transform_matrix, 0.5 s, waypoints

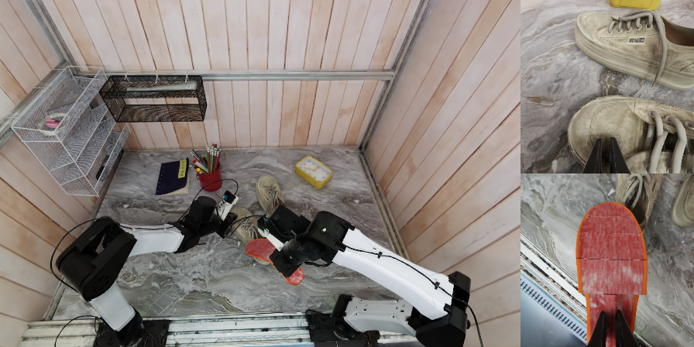R 132 -126 189, 18 23 -96, 67 -74 -5, 10. L 347 24 60, 58 -56 -59, -68 -73 3, 9. Camera -134 -55 869, 64 -3 -76, -3 -100 0
right matrix: 0.720 0.669 0.184 0.132 0.630 -0.742 0.231 -0.126 0.291 -0.050 -0.955 0.189; gripper: 0.010
left matrix: 0.445 -0.683 0.579 0.347 -0.386 -0.730 -0.564 0.024 0.808 0.027 -0.589 0.060; gripper: 0.009

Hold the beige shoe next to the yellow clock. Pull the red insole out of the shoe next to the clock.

right matrix: 0.514 0.845 0.146 0.109 0.815 -0.535 0.222 -0.092 0.266 0.005 -0.964 0.196; gripper: 0.000
left matrix: 0.514 -0.663 0.545 0.343 -0.438 -0.749 -0.498 0.036 0.738 0.017 -0.675 0.063
